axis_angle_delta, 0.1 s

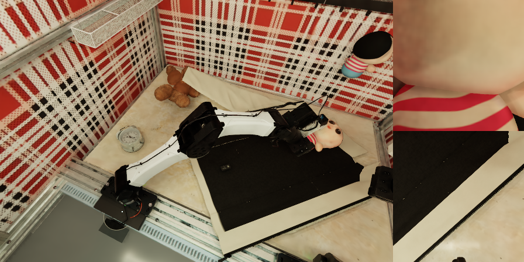R 218 -340 236, 41 0 -91, 1 -100 0, 0. L 421 -212 82, 44 -56 -70, -78 -63 2, 73. Camera -116 -7 700, 55 24 -80, 40 -92 0

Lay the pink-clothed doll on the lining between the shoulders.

right position: 0.0 0.0 0.0; rotation: 0.75 0.58 0.31 0.1
left position: 0.7 -0.8 0.5; rotation: -0.48 -0.82 0.30 3.3; gripper: 5.2
